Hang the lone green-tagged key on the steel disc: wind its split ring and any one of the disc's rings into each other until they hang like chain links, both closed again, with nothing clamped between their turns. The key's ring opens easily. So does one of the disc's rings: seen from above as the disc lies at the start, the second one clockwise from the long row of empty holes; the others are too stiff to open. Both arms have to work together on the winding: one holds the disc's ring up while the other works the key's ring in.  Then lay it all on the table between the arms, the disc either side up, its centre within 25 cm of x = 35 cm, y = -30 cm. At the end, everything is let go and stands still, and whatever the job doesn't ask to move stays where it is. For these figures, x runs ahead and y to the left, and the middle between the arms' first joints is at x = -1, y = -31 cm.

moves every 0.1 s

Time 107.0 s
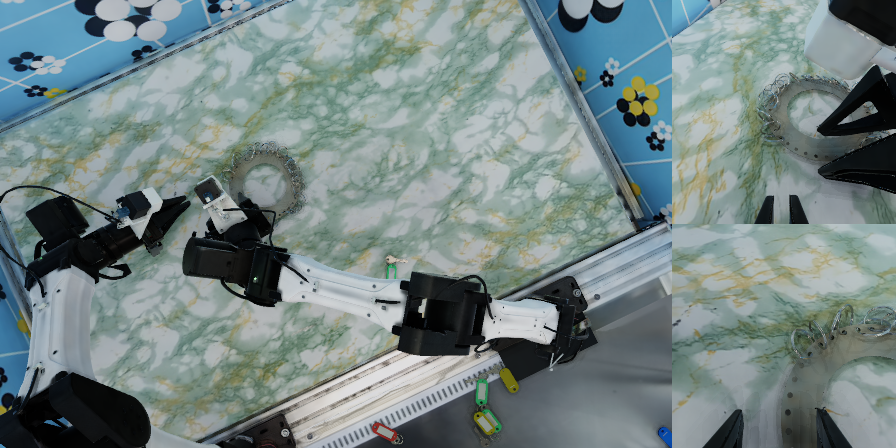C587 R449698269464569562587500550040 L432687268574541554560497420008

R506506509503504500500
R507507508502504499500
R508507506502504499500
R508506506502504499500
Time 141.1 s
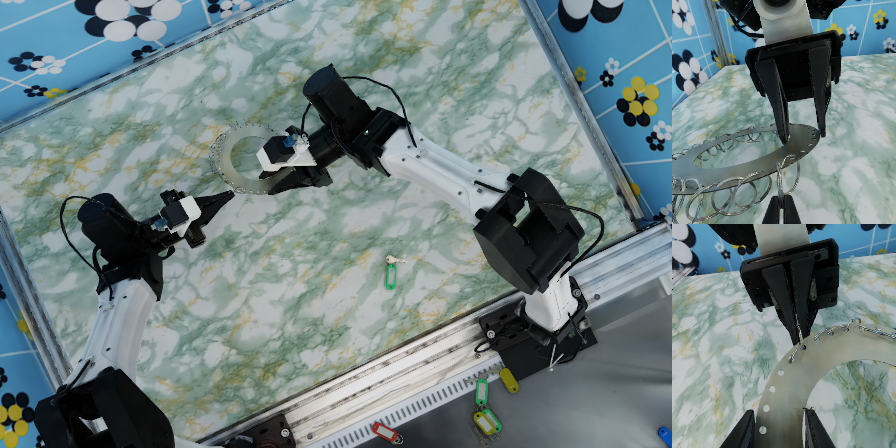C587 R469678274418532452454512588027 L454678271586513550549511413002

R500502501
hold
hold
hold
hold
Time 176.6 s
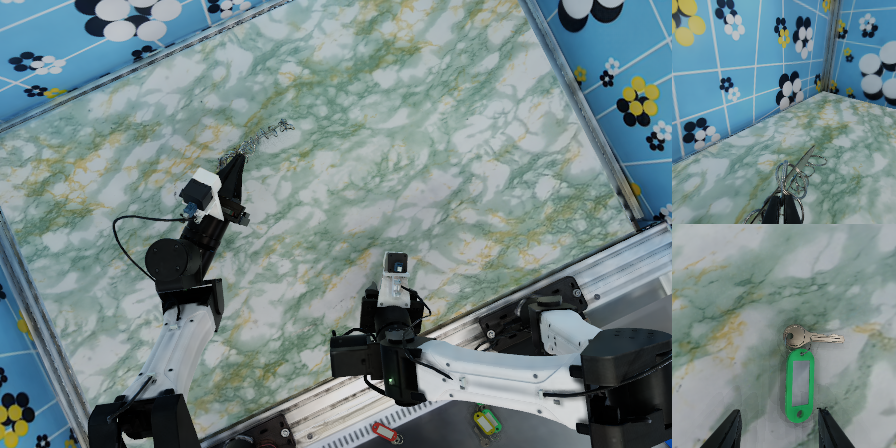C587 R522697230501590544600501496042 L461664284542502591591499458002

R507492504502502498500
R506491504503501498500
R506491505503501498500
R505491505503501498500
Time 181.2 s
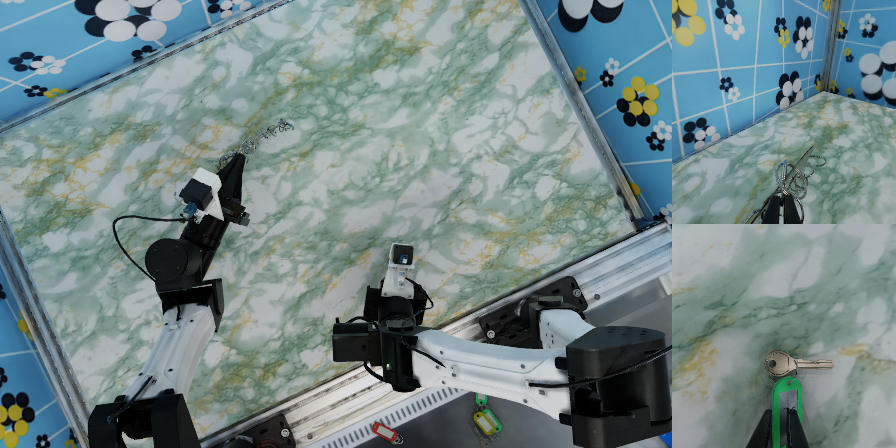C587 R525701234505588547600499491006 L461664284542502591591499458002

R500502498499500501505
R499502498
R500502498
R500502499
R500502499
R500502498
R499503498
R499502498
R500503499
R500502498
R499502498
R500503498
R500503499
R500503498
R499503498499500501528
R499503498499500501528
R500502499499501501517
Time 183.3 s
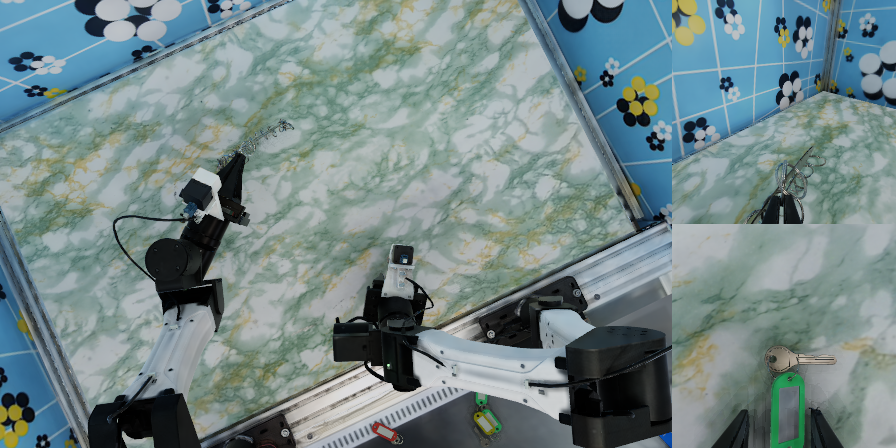C587 R525702233504589545600500490033 L461664284542502591591499458002

hold
R500500501
R501502501
R501503501
R501504501
R500503501
R500502501
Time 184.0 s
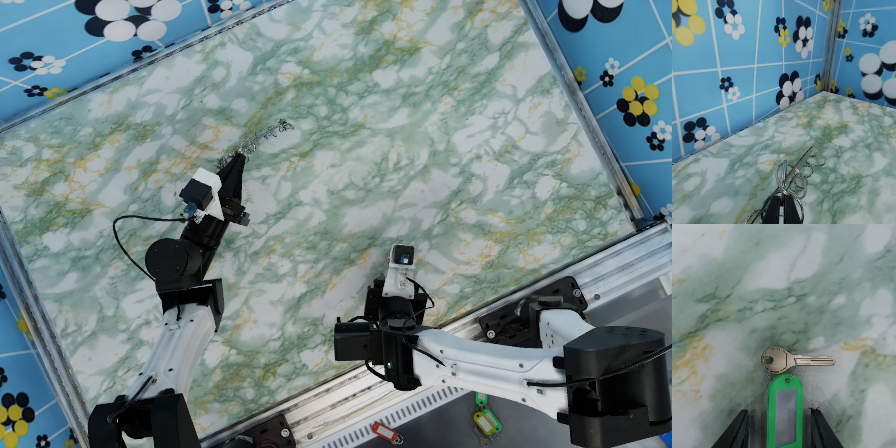C587 R525703233504589545600500490033 L461664284542502591591499458002

hold
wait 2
R500501500
R501502500
hold
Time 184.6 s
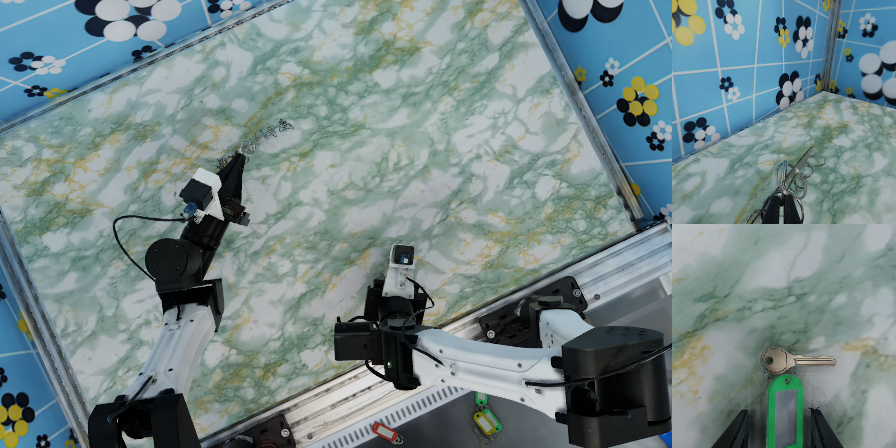C587 R525703233504589545599500490033 L461664284542502591591499458002

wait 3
R501501501501500500495
R501501501501500500495
R501501501501500500490
R500501500500500500490
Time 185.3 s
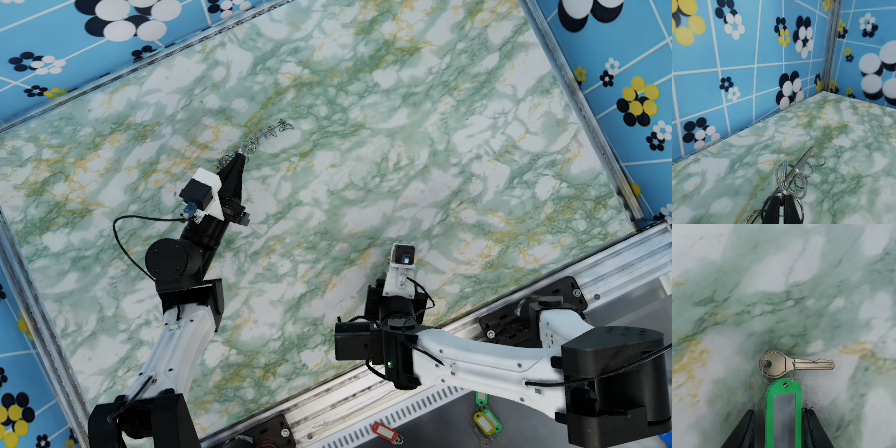C587 R526703234505588547599500490024 L461664284542502591591499458002

R500501499499500500490
R500501499499500500490
R500501498499500500491
R500501498499499499491
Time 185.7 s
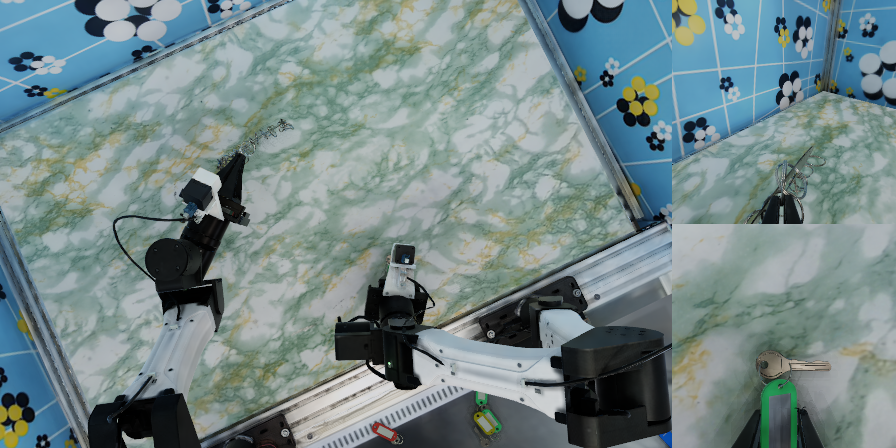C587 R526703234504588547599500490018 L461664284542502591591499458002

R500501499499500499495
R500501499499500499495
R500501499499500500495
R499501498499500500505
R500501498
hold
R500493499
R500486499
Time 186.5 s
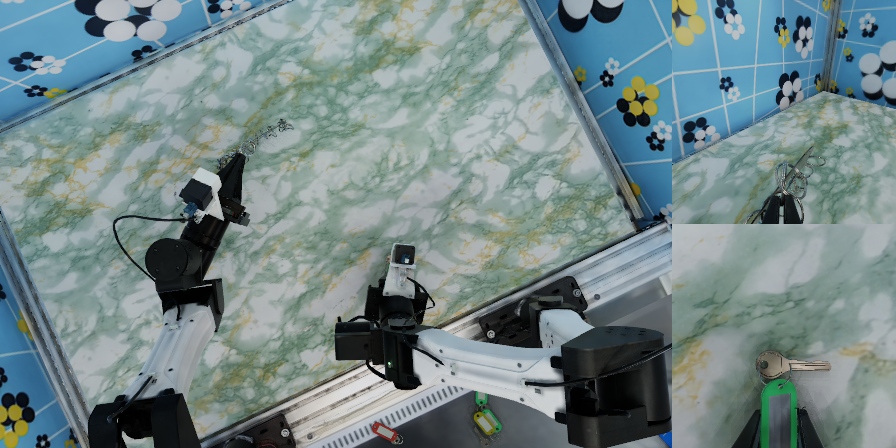C587 R526703234505588547599500490018 L461664284542502591591499458002

R500478499
R499471499
R497464501
R496460502501499503500
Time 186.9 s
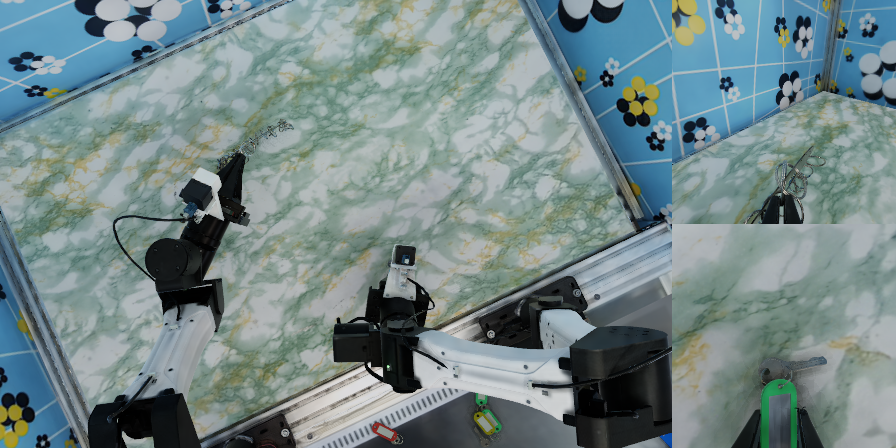C587 R526699233507589545599497490018 L461664284542502591591499458002

R496463504502491503500
R497468505502483502500
R498472507502476502500
R499477508503472501500
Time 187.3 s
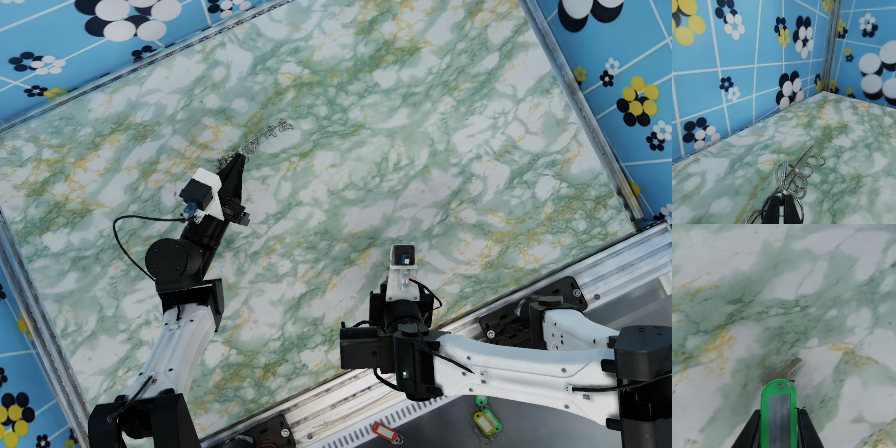C587 R526693233500590544600499503018 L461664284542502591591499458002

R498480511503470501500
R494481512503469502500
R491482515503469503500
R490482516502468504500
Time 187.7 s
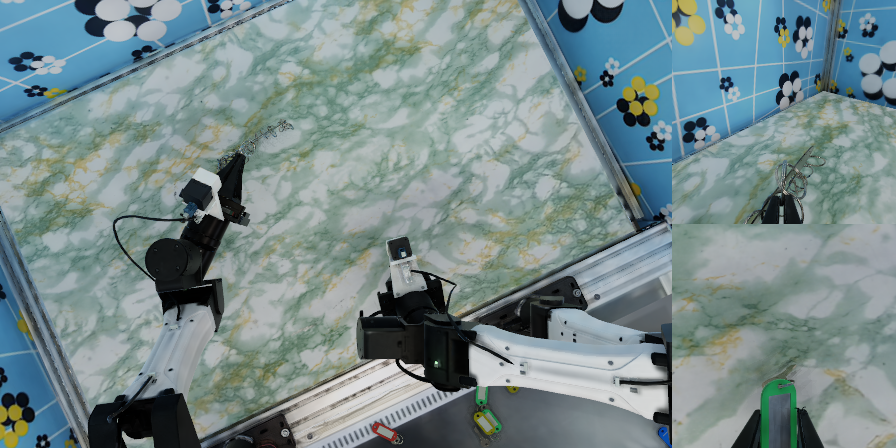C587 R527690237490590542596497529018 L461664284542502591591499458002

R489484517502467504500
R489484518503466504500
R487485519503466505500
R486485521503466505500
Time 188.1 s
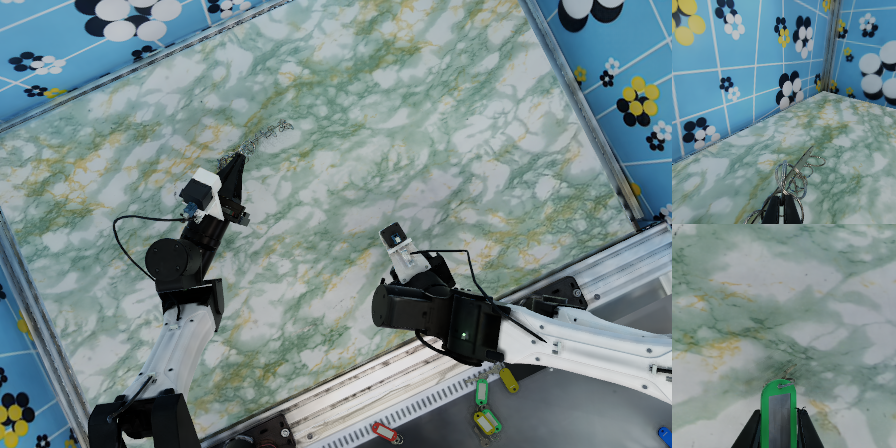C587 R528690243480591535584498554018 L461664284542502591591499458002

R485485522503466506500
R485485520504468506500
R485486515504472507500
R485486512504476507500
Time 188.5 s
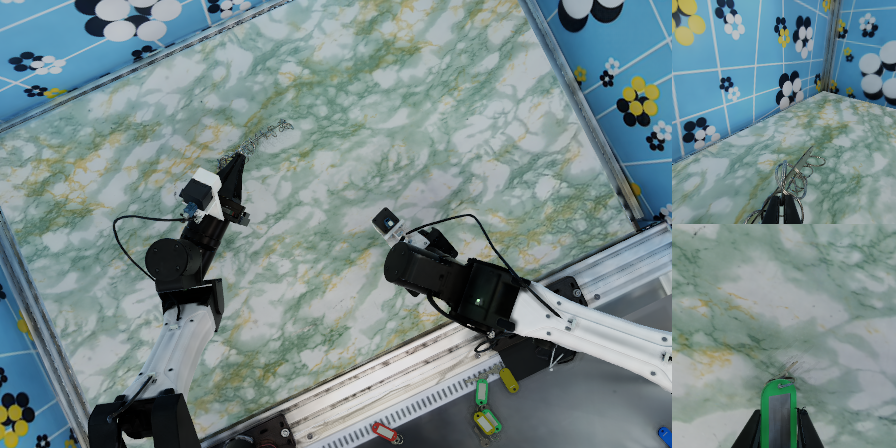C587 R528690249472592527569499573018 L461664284542502591591499458002

R486485511504480507500
R487485512505483507500
R488486511505485507500
R487486512505487507500
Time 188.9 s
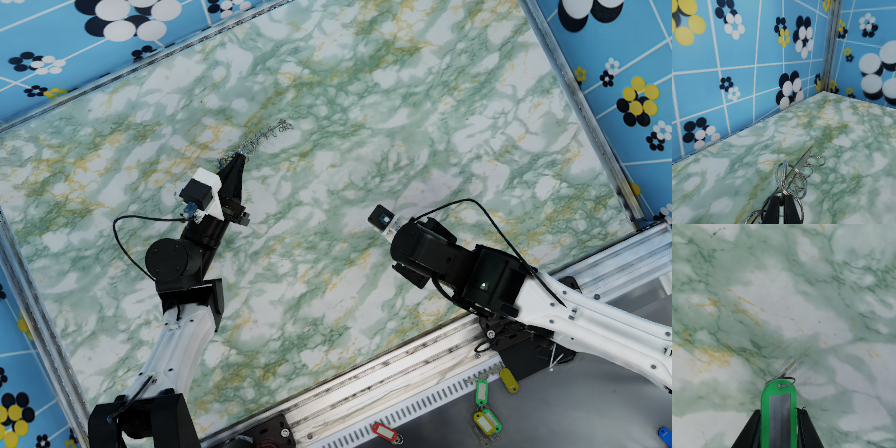C587 R527689252467592523558501581018 L461664284542502591591499458002

R488487512505488506500
R488487511504489506500
R488487508504492506500
R488485507505494506500
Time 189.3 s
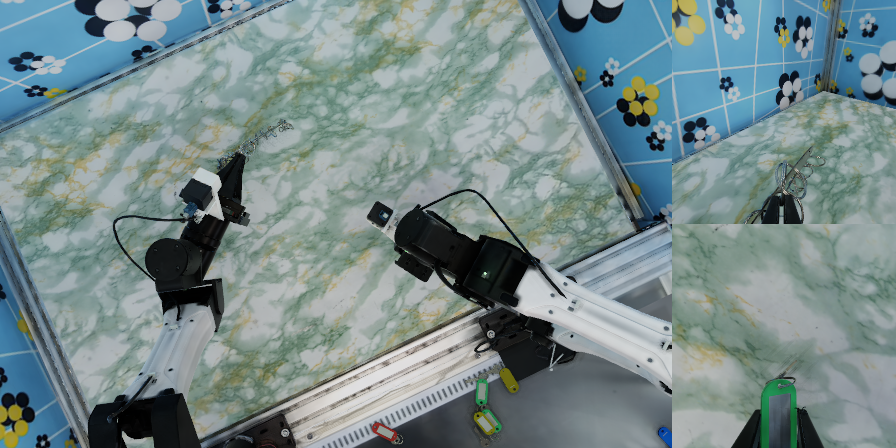C587 R527690253466592520552501585018 L461664284542502591591499458002

R487484506505496507500
R488484507505497507500
R488484507505498507500
R489485507505499506500
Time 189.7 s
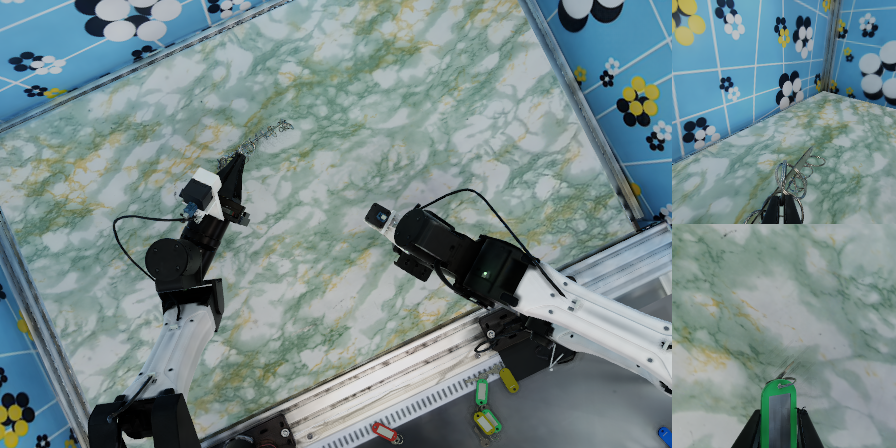C587 R526690253464591520550501587018 L461664284542502591591499458002

R491486506504499505500
R493488505503500504500
R496491503502500503500
R499496501
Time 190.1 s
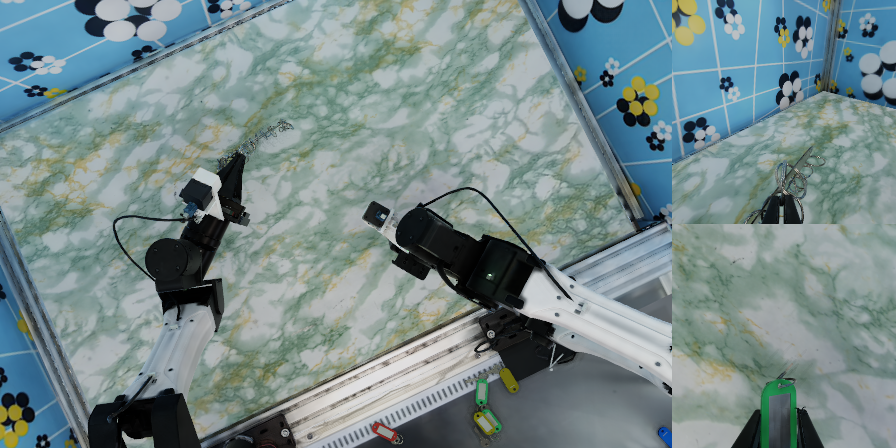C587 R524686255460589522549500587018 L461664284542502591591499458002

hold
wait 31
R499507498
R498514496
R495519489
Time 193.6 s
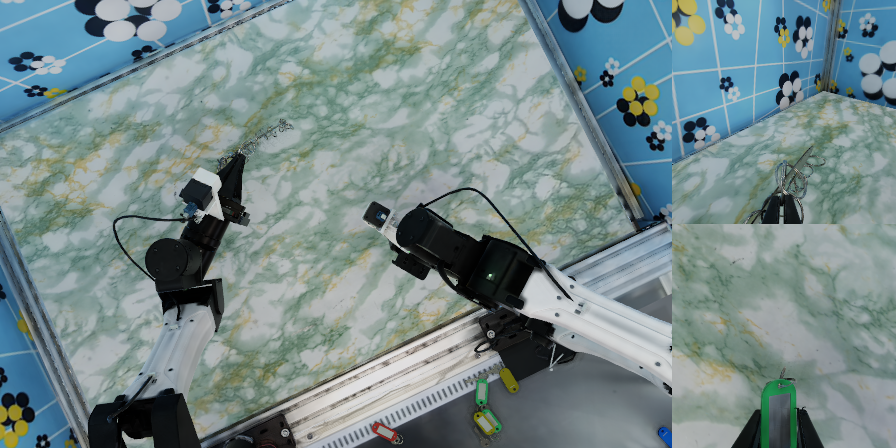C587 R524688254460589522549501587017 L461664284542502591591499458002

R493523483
R489522478
R487521479
R491516487502503501500
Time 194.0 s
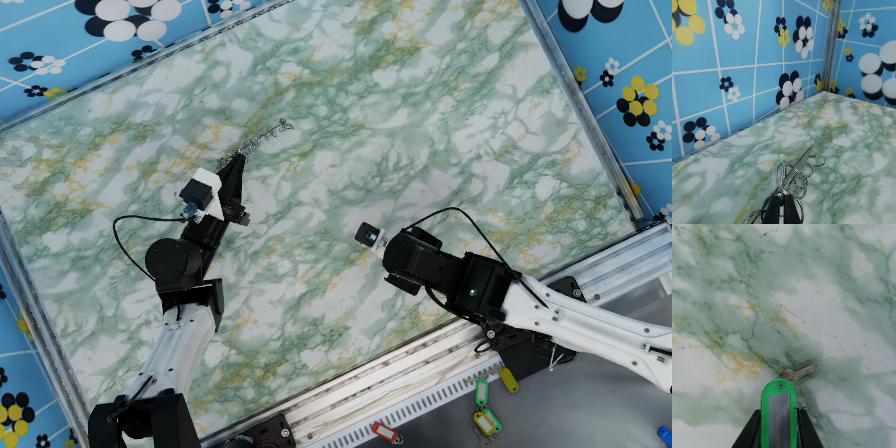C587 R521694246461590519546501589017 L461664284542502591591499458002

R493514491502504501500
R493512494502504502500
R494513492502503501500
R495514492502503501500
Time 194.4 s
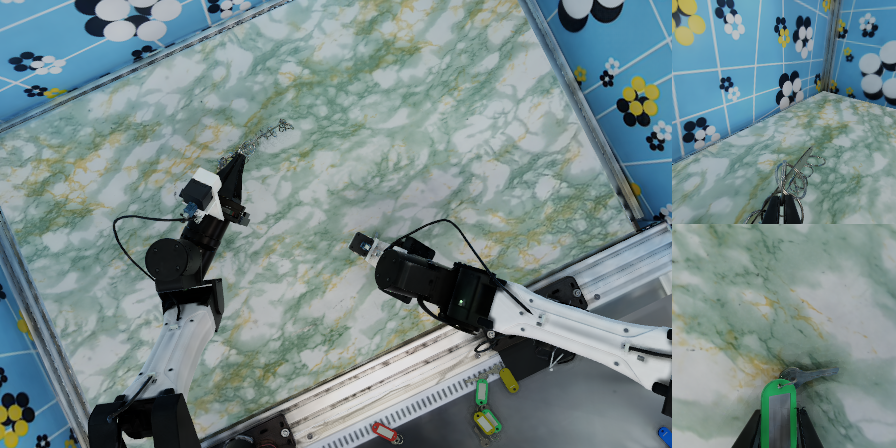C587 R519698243461590520547501588017 L461664284542502591591499458002

R496512494502503501500
R497511496502503501500
R498509498502502501500
R498509498
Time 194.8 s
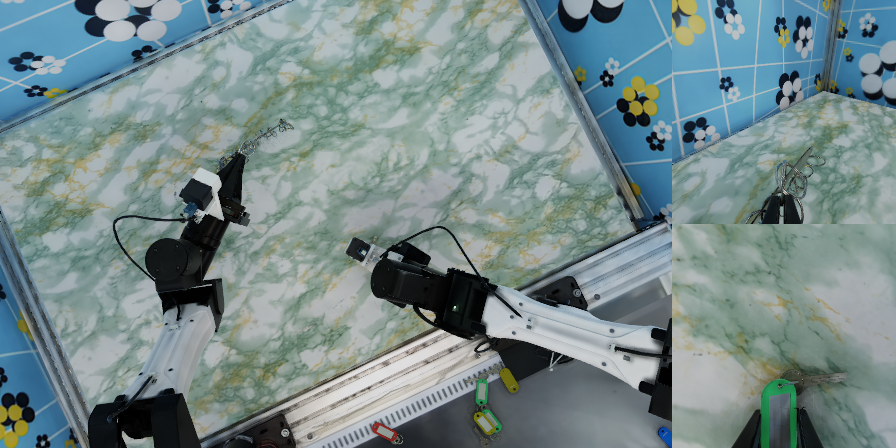C587 R518700241459589521548502588017 L461664284542502591591499458002

R500510496
R501510496
R501509497
R500507498
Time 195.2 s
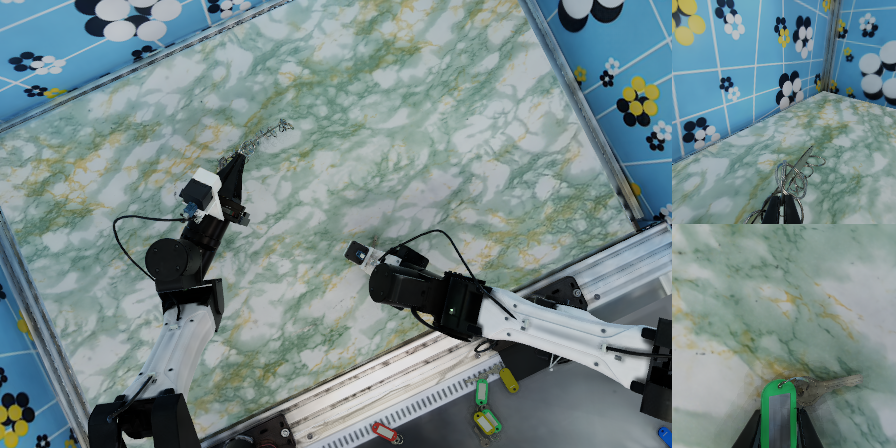C587 R517702240460589521548502588017 L461664284542502591591499458002

R501506499
R501505499
R502505500
R503505500
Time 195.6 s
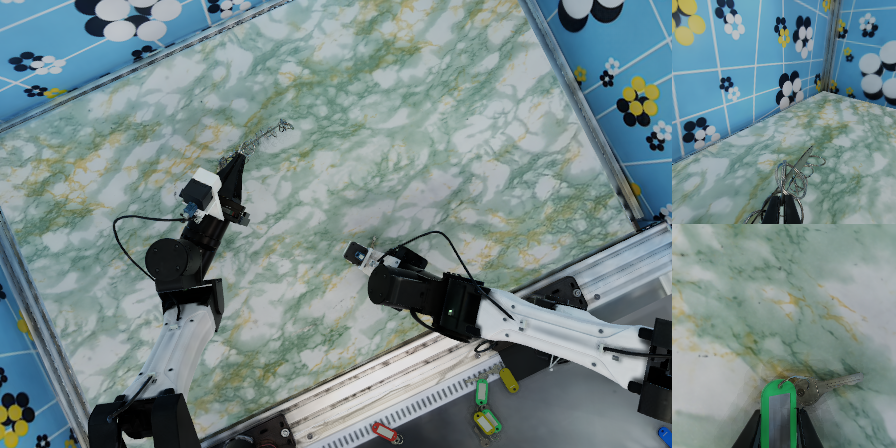C587 R517702240459589521548502587017 L461664284542502591591499458002

R503505500
R503505500
R503505500
R503505500
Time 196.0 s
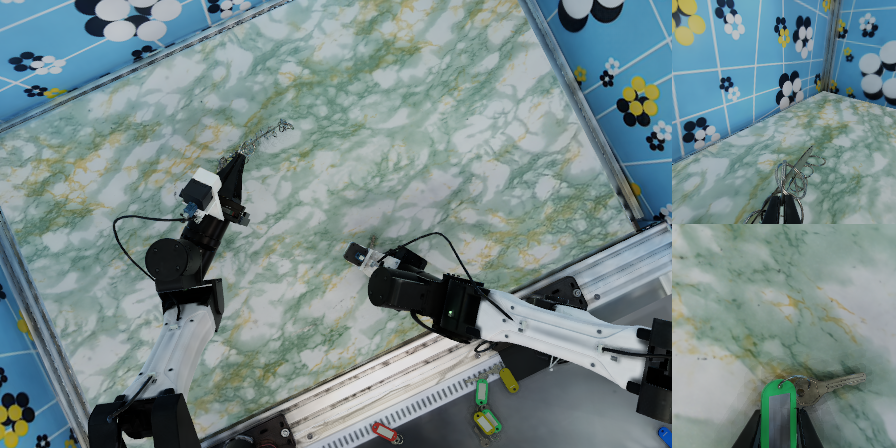C587 R516702240458588523549501587017 L461664284542502591591499458002

R504504500
R504504499
R505504498
R505504498
R505504498
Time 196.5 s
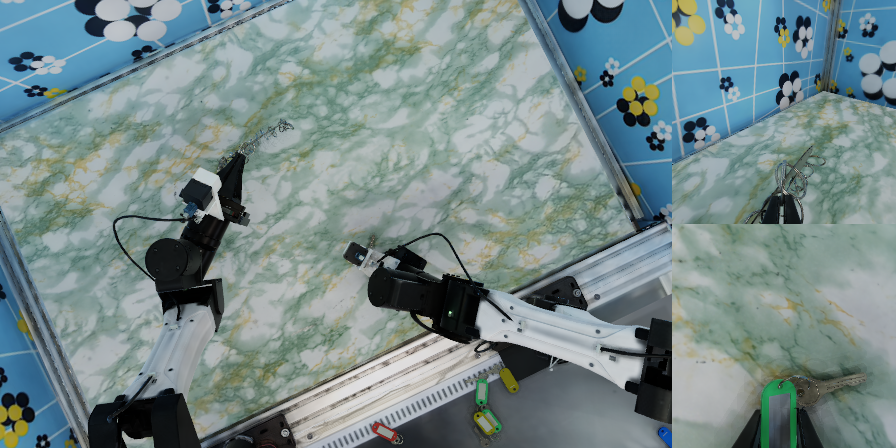C587 R516702240458588523549500587017 L461664284542502591591499458002

R505504498499500497514
R506505498499500497507
R504503499499500498508
R501501498
